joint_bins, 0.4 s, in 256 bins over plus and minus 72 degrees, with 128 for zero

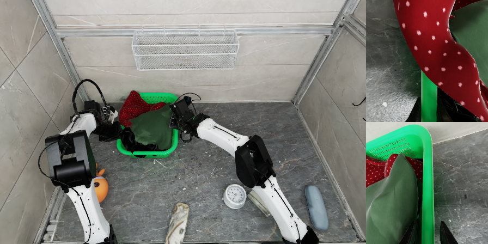R joints 41 146 127 -26 14 42, 534 87 101, 69 25 -68, -1 -94 -35, 30. L joints 13 119 89 -43 28 6, 465 338 84, 35 -39 -85, -1 -91 41, 15. Camera -118 61 860, 65 0 -76, -1 -100 -1

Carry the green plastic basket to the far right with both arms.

128 128 127 129 128 128 81 128 128 128 128 128 128 0
